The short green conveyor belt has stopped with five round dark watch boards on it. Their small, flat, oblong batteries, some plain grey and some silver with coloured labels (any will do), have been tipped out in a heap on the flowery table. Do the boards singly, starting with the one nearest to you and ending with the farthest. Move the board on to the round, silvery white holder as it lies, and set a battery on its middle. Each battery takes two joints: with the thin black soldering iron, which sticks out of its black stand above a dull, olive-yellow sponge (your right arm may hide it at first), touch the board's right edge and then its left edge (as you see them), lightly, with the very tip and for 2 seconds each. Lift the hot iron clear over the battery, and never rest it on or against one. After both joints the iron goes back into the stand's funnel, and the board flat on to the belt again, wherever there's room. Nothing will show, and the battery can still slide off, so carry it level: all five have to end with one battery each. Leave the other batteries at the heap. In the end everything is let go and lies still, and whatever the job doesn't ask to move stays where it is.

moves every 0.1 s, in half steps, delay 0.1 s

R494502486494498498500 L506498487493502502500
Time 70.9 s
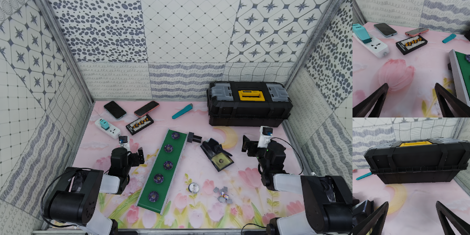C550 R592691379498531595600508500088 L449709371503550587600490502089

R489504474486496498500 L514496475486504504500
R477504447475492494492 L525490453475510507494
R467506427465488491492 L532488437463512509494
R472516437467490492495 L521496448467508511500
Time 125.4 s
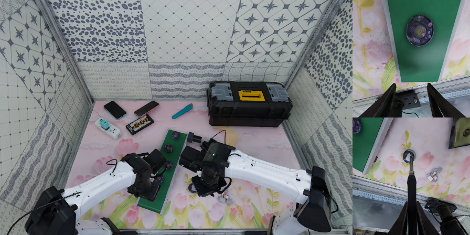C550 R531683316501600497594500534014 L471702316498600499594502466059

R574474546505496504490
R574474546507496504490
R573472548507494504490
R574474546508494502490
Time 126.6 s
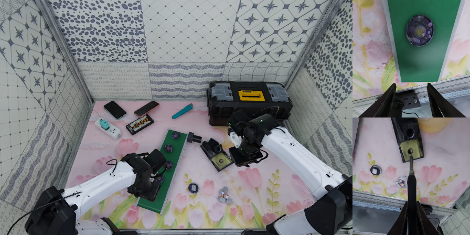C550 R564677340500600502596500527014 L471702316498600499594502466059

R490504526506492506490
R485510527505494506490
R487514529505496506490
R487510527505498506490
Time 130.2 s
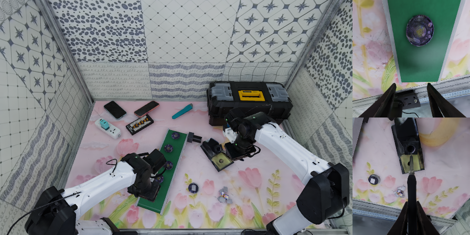C550 R561683349498600504595501531014 L471702316498600499594502466059

R491508510
R491506508
R493508508
R493508510
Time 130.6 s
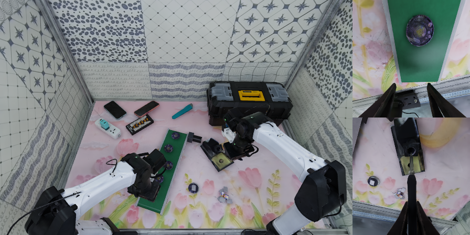C550 R561685350498600504595501531014 L471702316498600499594502466059

R493506508
R493508510
R493508510
R493506508
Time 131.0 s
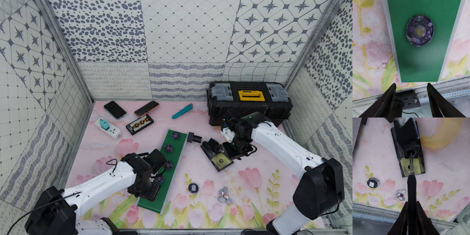C550 R560687352498600504595501531014 L471702316498600499594502466059

R494502506
R495500503
R496498501
R496498501
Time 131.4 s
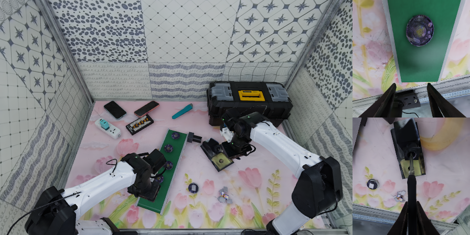C550 R560687353498600504595501531014 L471702316498600499594502466059

hold
R496502505
R495506509
R495506509
R494506511
R495504515
R496502513
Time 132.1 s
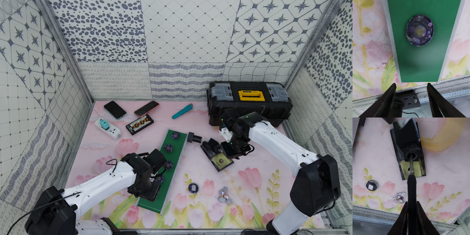C550 R559689353498600504595501531014 L471702316498600499594502466059

R493504515
R493502515
R494500513
R493502515
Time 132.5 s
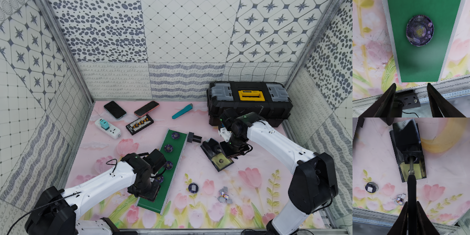C550 R559691355498600504595500531014 L471702316498600499594502466059

R493502515
R493500515
R493502515
R493502517
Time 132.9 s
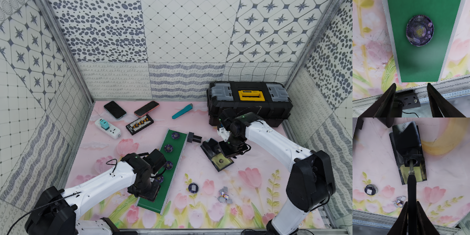C550 R558692356498600504595500531014 L471702316498600499594502466059

R493502517
R493504517
R493504517
R493504515
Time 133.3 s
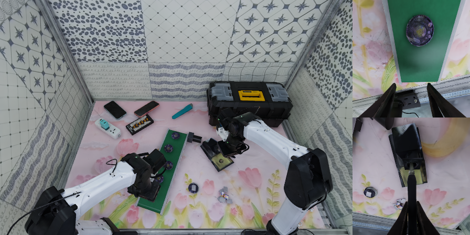C550 R557694358498600504595500531014 L471702316498600499594502466059

R500500500500500500490
R500500500
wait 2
R501496503
R502494507496498501490
R501494509
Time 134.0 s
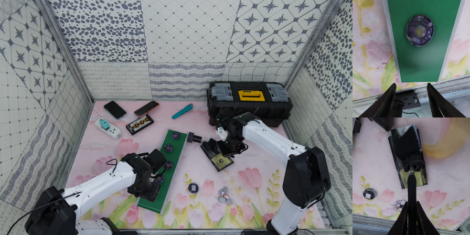C550 R557695359498600504595500531014 L471702316498600499594502466058

R500496515
R498500514
R498498512
R498500514
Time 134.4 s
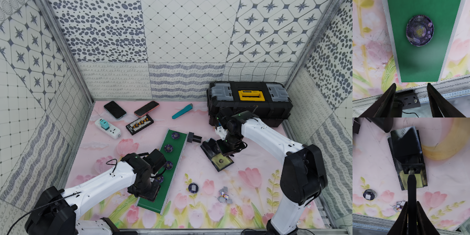C550 R557696360498600503595501531014 L471702316498600499594502466058

R498504514
R498504514
R498506514
R496508513
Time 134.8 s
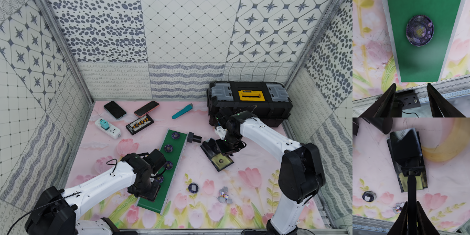C550 R557697361498600503595501531014 L471702316498600499594502466058

R496506513
R497502510
R500498508
R500496506
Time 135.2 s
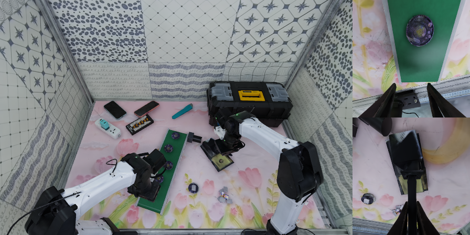C550 R556698362498600503595501531014 L471702316498600499594502466058

R500496506
R499496504
R501496504
R501494503
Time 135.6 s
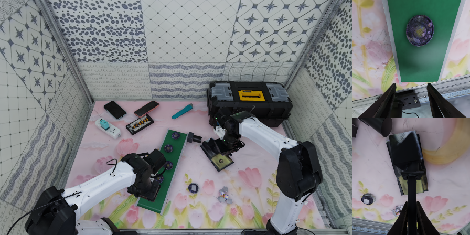C550 R556699363498600503595501531014 L471702316498600499594502466058

R501496503
hold
hold
hold
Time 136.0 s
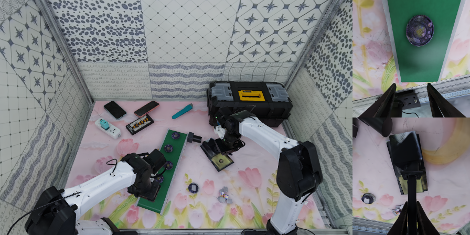C550 R556698363498600502595501531014 L471702316498600499594502466058

R499498502502500501521
R499498502502500501521
R499498502502500501517
hold
hold
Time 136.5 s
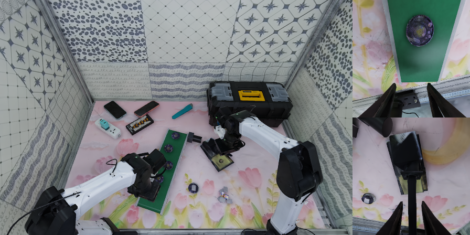C550 R556698363498600502595501531033 L471702316498600499594502466058

hold
R501484498
R501470498
R496452499
R495440494498502499500
R488428486496504499500
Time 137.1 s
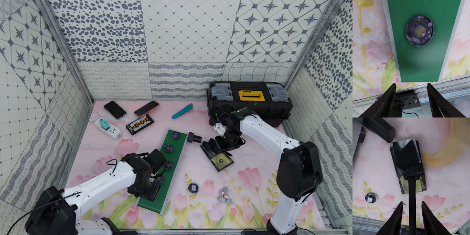C550 R555694365497600505595501531033 L471702316498600499594502466058

R482420478494508498500
R479424473491510495500
R475432452487512494500
R476444436483516493500
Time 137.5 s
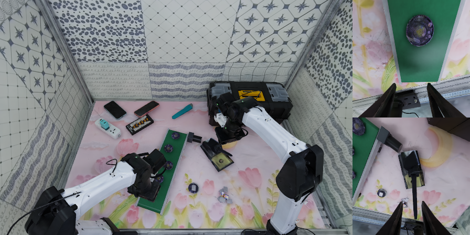C550 R552679366495600508596503529033 L471702316498600499594502466058

R479454426482518492500
R489486415483518493500 L510500503
R500516408487518494500 L521500507
R508538400489518494500 L532500510
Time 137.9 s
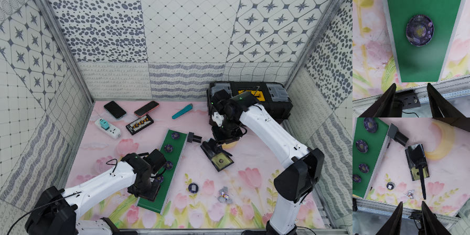C550 R548673357496600503597503524033 L471703316498600499594502465058

R505522430497516497500 L529496513
R501522444504514501500 L546494519
R498534445506514502500 L560494523503496497500
R503550430502514501500 L577494528
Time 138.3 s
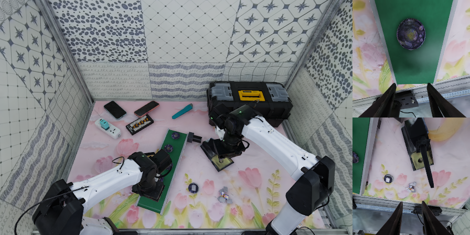C550 R550678345499600498598501518033 L476703317497600497593502464058

R499534449504512501500 L562496524503494497500
R498532453506512502500 L562494524503494497500
R500538448504514501500 L566494523503494497500
R503550432502514501500 L580496527503496497500
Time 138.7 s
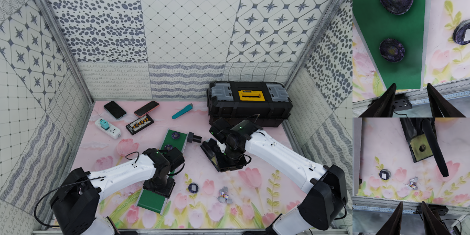C550 R551685335499600498599501514033 L486703320497600497593502464058

R504538447502512501500 L561498519
R501538450504512501500 L559500519
R500542446504512501500 L565500520501494498500
R503552432502514501500 L578500525
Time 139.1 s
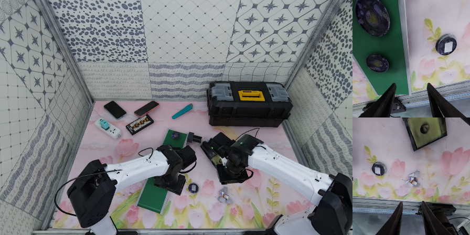C550 R552691325500600497599501510033 L497703323498600498593502464058

R504538447502512501500 L560502517
R504538449504514501500 L555506513
R502542446503514503500 L557508514
R507548437502514501500 L566512517
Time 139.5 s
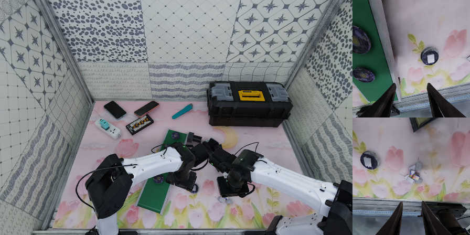C550 R553698316499600497600501507033 L507704326499600498594501465058

R507538450500514500500 L553512512
R503530463502514501500 L541512509
R501524471502512501500 L534512506
R503522471502510501500 L534512506
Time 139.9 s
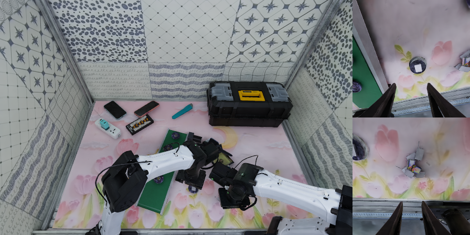C550 R553704308500600497600501503033 L516706329499600499594501465058

R506520475500508500500 L528512505
R507516479500506500500 L520510502
R507512485 L512510502
R506508489 L504514499
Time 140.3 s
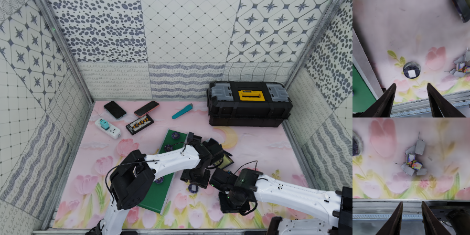C550 R553706306499600497600501501033 L521708330499600498594501465058

R507506492 L503518499
R507506490 L503518499
R507506490 L503522499
R507506492 L501526498
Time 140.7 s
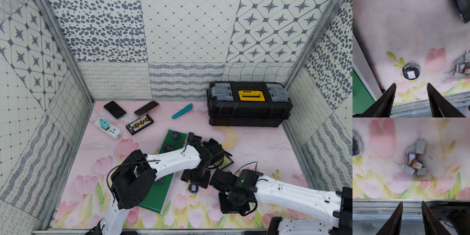C550 R553706305498600498600502500033 L521709330499600499594501466058

R506504495 L499526496
R503502499 L499522496
R502500501 L499516497
L499514497
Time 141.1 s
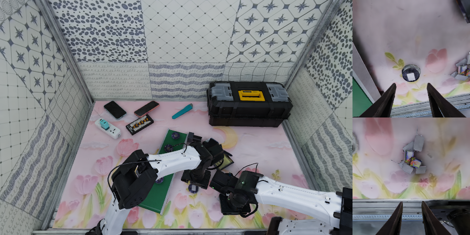C550 R554707304499600497600501500033 L521710330499600499594501466058

L499514496
L499514497
L497512497
L497508497
L499504497
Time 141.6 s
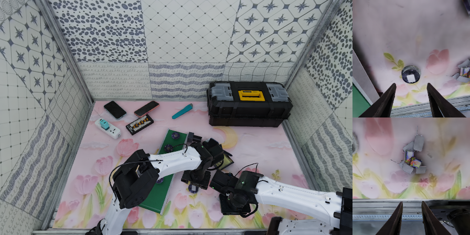C550 R554707304499600497600501500033 L521712330498600498594501466058

hold
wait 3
L499510497
L498518493
L498522493
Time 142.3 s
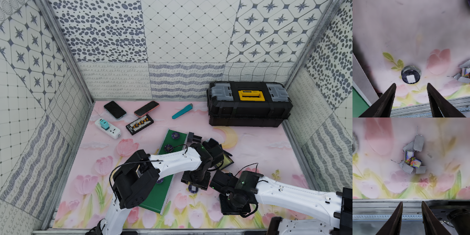C550 R554707304499600497600501500033 L521713330498600498594501466058

L501520496
L504518501
L505516504
L503516503
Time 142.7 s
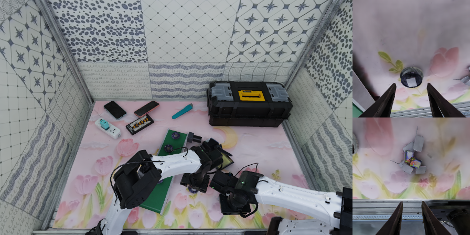C550 R554707304499600497600501500033 L520716328497600497594502466058

L503516503
L503514503
L503508503
L503504503
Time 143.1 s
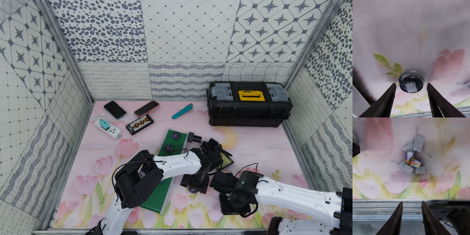C550 R554707304499600497600501500033 L521719328497600498594502466058

hold
hold
hold
hold
L499500502502500501483
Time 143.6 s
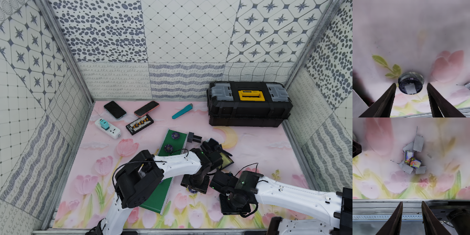C550 R554707304499600497600501500033 L521719329498600498594501466058

L499500502502500501483
L499500502502500501491
hold
hold
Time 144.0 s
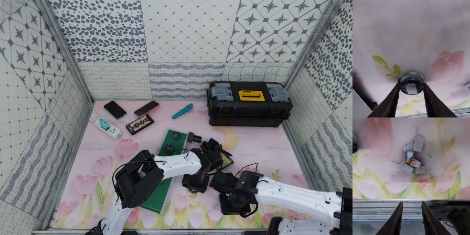C550 R554707304499600497600501500033 L521719329498600498594501466044

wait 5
L499484502500500500489
L500470500500500500489
L500442500500500500490
L500414500
L480398496
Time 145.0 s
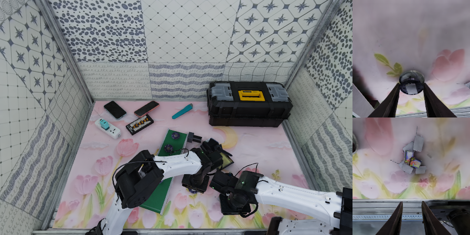C550 R554707304499600497600501500033 L521717328496600498594503466043

L455394490
L424416480
L407444475
L414472481
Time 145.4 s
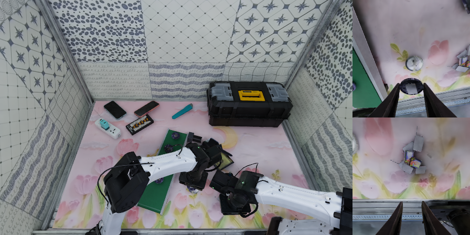C550 R554707304499600497600501500033 L516706326499600499594501466043

L419482485
L422482488
L430480488503504497490
L431474493504504493490
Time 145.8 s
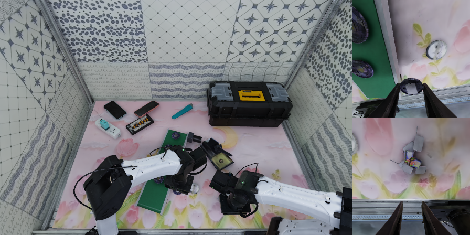C550 R554707304499600497600501500033 L501706322495600496594504468043

L431476493504504493490
L436482490504504493490
L438484491504506495490
L444488491504506495490
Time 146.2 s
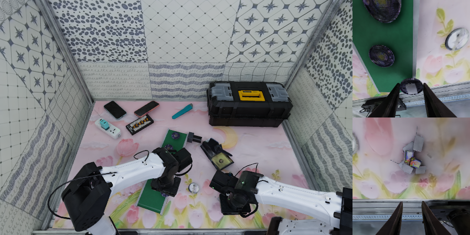C550 R554707304499600497600501500034 L490704320496600497595503468043

L445490493504506495490
L456498494504504495490
L469504499504506495490
L477506499504506495490
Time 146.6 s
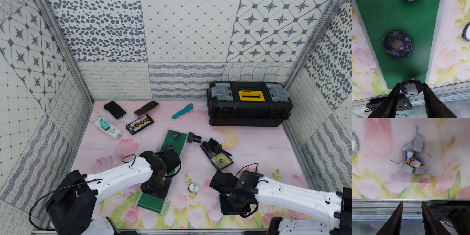C550 R554707304499600497600501500034 L481705318496600497595503468043

L486504504504504495490
L494500506504504495490
L500502508504504493490
L502504507504504495490
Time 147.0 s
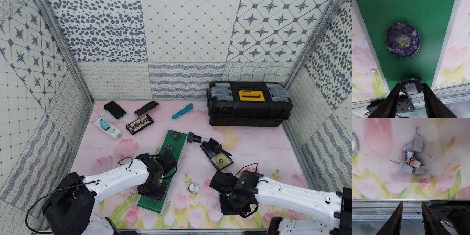C550 R554707304499600497600501500034 L479708317496600497594503467043

L500504506504502495490
L502502507504502495490
L500504506
L500502506
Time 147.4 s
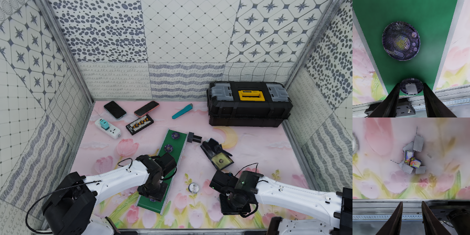C550 R554707304499600497600501500034 L479710317497600498594502466043

L500498506
L500496506
L500496506
L500496506
L500496506
L501496504
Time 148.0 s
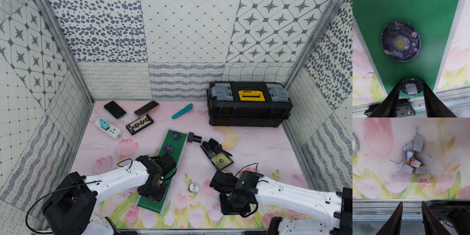C550 R554707304499600497600501500034 L478710317497600498594502466043

L501496504
L501496504
L501498504
L501498504
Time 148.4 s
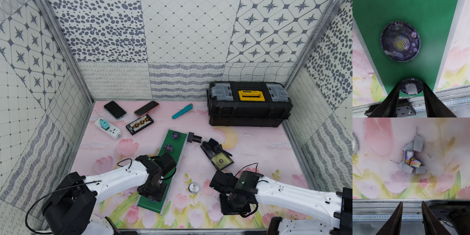C550 R554707304499600497600501500034 L478710317498600497594501466043

L501498504
L501498503
hold
hold
